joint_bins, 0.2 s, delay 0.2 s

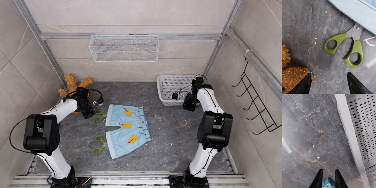R joints -9 108 91 -59 -9 -77, 411 -343 128, 25 12 -96, 91 -38 19, 23. L joints -2 104 71 -36 0 57, 415 284 75, 36 0 -93, -80 -51 -31, 64. Camera -120 -49 883, 65 -1 -76, -1 -100 1

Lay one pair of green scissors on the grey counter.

127 140 148 111 127 111 61 128 138 142 115 134 143 176
